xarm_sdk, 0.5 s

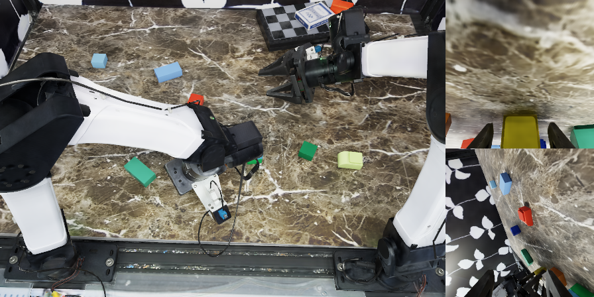R 370 -85 107, 14 88 -45, -32 -39 -87, 50. L 190 78 22, 34 23 -91, -55 83 1, 54. Camera -152 -1 689, 52 2 -86, 3 -100 0
right.set_servo_cartesian([370.0, -84.6, 107.2, -117.3, 13.0, -15.4])
right.set_gripper_position(456)
left.set_servo_cartesian([189.9, 77.8, 21.9, 179.5, 24.1, -146.8])
left.set_gripper_position(499)

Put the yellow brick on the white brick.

right.set_servo_cartesian([369.9, -84.6, 107.2, -117.3, 13.0, -15.4])
right.set_gripper_position(461)
left.set_gripper_position(0)
